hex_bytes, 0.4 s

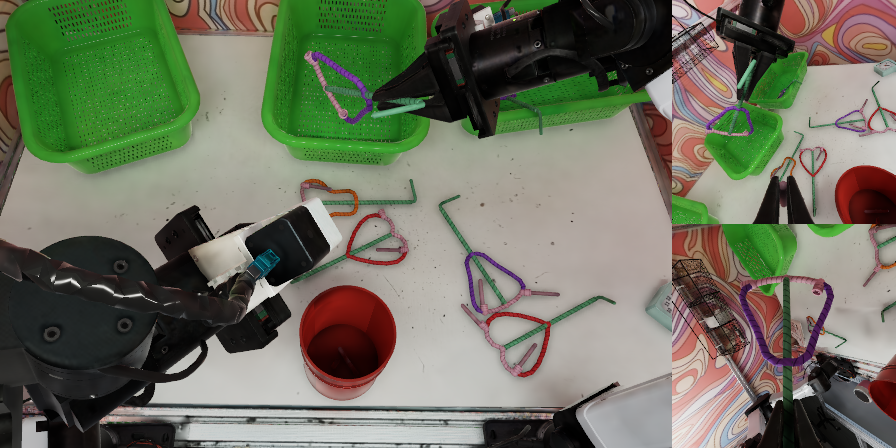R 61 347 313, -81 57 12, 49 77 -40, 7. L -22 341 167, 66 32 68, 53 43 -73, 4. Camera 690, 3 89 45, 100 -3 0

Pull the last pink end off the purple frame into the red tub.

A3A8BC7C2746916744F207848BB87478D783844FED
